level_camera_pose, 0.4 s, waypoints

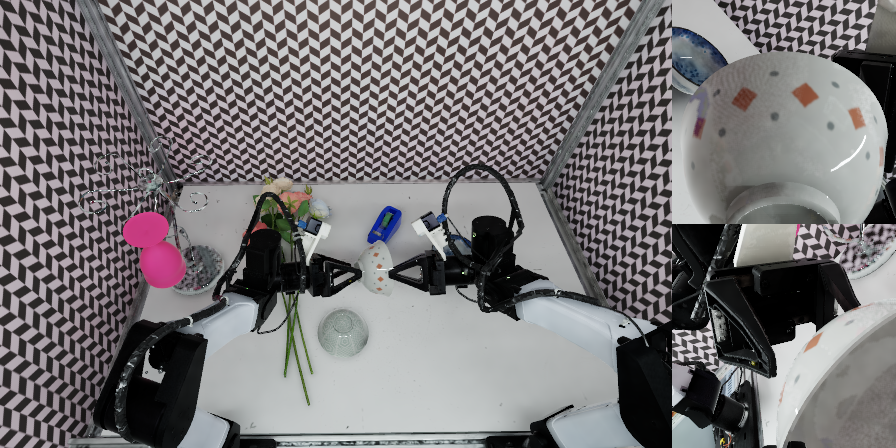R 110 648 393, -98 17 5, 15 70 70, 2. L 23 675 415, 96 17 21, 27 -70 -66, 65. Camera 873, -1 78 62, 100 1 0
R527662348402517505515570570002 L506669354596517521527430434065

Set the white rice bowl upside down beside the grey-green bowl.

R527662348402517505515570570000 L507669355596518522528429435066
